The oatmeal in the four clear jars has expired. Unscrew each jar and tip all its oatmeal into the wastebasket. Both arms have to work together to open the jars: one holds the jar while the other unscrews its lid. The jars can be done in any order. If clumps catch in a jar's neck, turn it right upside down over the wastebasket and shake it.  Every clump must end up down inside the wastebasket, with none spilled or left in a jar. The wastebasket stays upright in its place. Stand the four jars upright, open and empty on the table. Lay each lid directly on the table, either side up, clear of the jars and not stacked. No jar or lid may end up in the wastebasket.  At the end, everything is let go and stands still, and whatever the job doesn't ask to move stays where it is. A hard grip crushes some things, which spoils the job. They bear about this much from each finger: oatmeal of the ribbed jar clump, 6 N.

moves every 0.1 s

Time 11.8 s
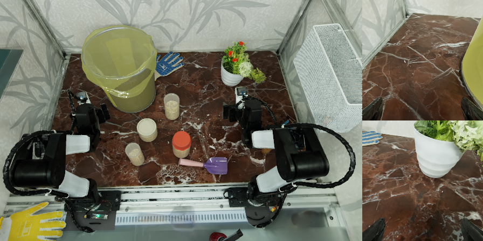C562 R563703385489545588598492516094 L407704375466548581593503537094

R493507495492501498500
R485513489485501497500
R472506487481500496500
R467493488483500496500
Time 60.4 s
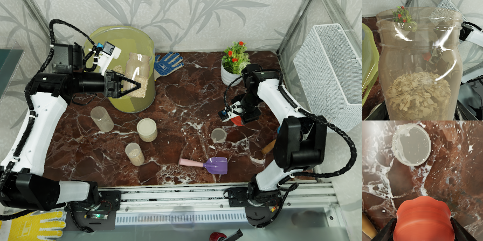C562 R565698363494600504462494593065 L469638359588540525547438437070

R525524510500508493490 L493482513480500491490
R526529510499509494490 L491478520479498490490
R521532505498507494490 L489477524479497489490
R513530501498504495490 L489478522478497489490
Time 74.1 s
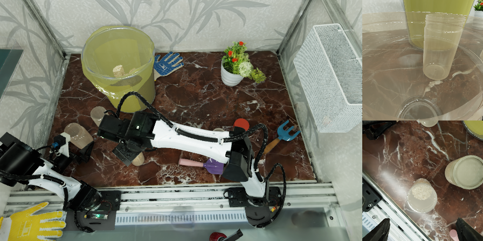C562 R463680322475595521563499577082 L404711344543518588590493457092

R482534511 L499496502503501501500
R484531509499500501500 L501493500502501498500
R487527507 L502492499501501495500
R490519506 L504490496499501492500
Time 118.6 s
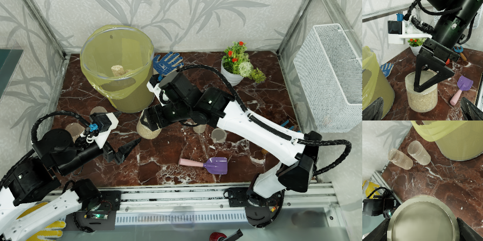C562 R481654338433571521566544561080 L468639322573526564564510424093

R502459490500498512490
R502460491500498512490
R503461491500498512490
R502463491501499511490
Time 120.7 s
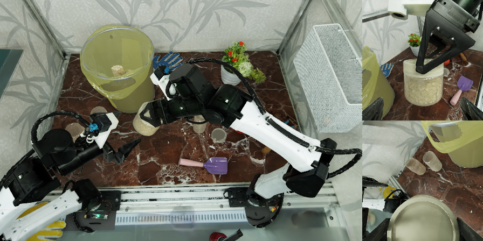C562 R482641335424562520559552562080 L468639323573525564564510424093

R499506501
R500505501
R500503500
hold
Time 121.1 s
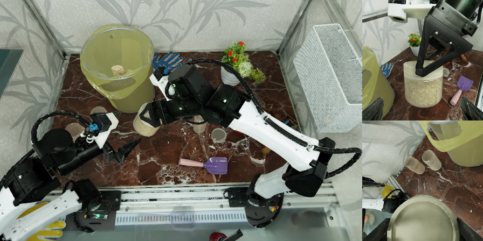C562 R481642335425563520559552562080 L468639323573525564564510424093

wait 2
L510502508502500498500
L520504516504500495500
L527513521503500497500
L528519522
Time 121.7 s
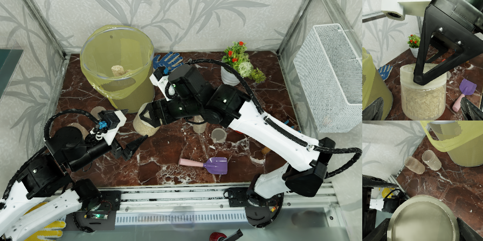C562 R481642335425563520559552562080 L472641326573524564564510424093

L522515518501499499500
L517510514502500499500
L512506509501500499500
L509507507
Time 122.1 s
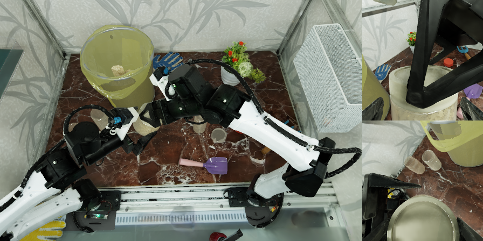C562 R481642335425563520559552562080 L478647332572525565565510424093

L506505503
L504504501
L503501500
L502502499
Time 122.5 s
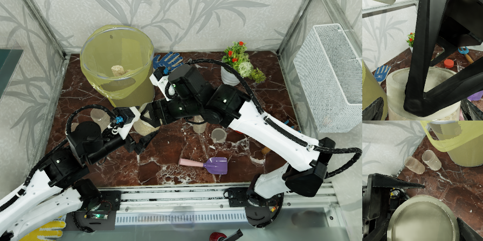C562 R481642335425563520559552562080 L479648333572524565565510424093

L502503499
L502504499499500501492
L502504499499500501492
L501503500500500501495
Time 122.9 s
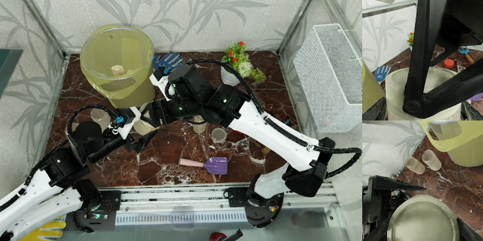C562 R481642335425563520559552562080 L479648333572524565565510424086

L500502499
hold
hold
L500499500500500500460
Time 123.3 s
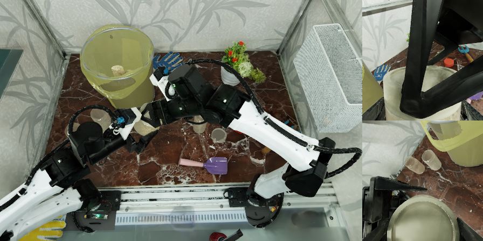C562 R481642335425563520559552562080 L479649333572525565564510424082

L500499500500500500460
L499499500500500500460
L499499500500500500460
L499499500500500500460
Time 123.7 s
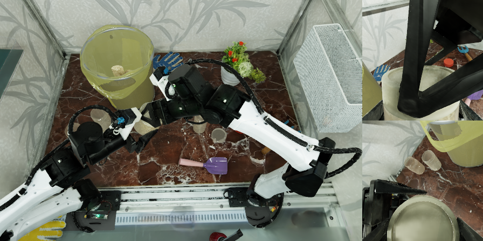C562 R481642335425563520559551562080 L479649333572525565564510424078

R500500499503493502490 L500499500496507498490
R499499498507486504490 L500499499493514496490
R498498496510479506490 L501499498489519495490
R499496493512475507490 L503497494488523494490
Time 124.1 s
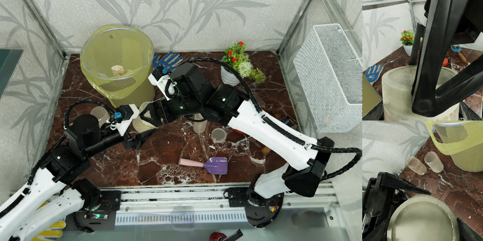C562 R480643337421560516552550569080 L479650334579527555557504418078

R500493489513472508490 L504495492487525493490
R501493486513471508490 L505494490487527493490
R501493483512470509490 L504493488486527492490
R501493481512469510490 L503493488486527492490
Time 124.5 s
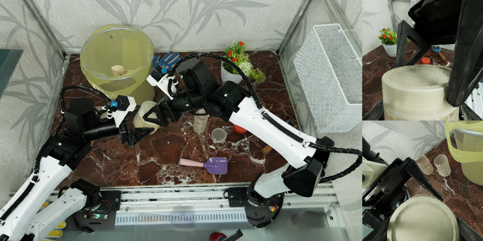C562 R481643337416554504531543585080 L480650335591527533537489408078

R500494481511469509490 L502493488487527492490
R500496482510470509490 L501494489487526492490
R501500482509470507490 L500496490486526493490
R501502481507470506490 L499496490486525493490
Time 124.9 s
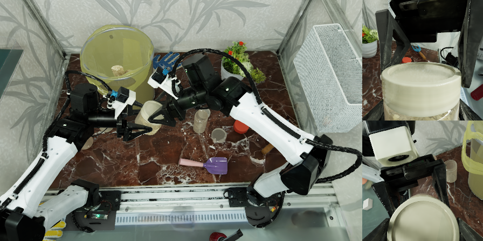C562 R482643337413549492509532594080 L481651335597524506513473405078

R501496484508470507490 L498493490491518494490
R501491487510471508490 L497490489495512495490
R503488489510473508490 L497491490497506496490
R504486492509476508490 L498492492498505497490
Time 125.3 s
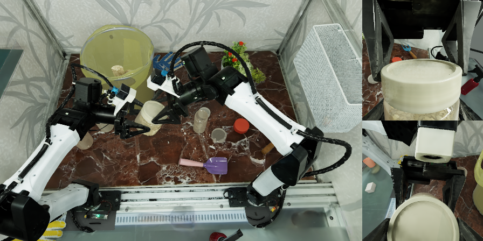C562 R482642336415547476485521597080 L481651334598521496503470405078

R504485494508479508490 L498493493497504497490
R505485496505484507490 L499495494497504498490
R506486497504487506490 L499498494496503498490
R507487499504489505490 L499501494496502499490
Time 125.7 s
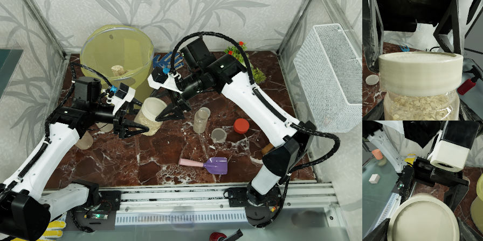C562 R483637336416545469470510595080 L481650333598520494501468405078

R505491498503488505490 L500498496498502498490
R504496496501487503490 L500498498
R504499495499488502490
R503501494496491501490
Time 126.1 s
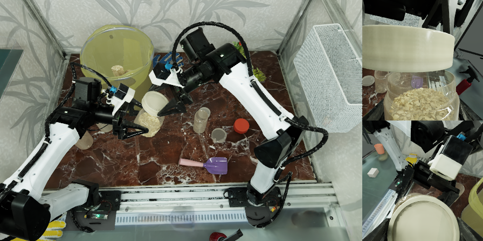C562 R484634338418545465461500592080 L481649332598519492498467406078

R504502491494493501490
R503502491493495500490
R501500493493497501490
R500500495493498501490
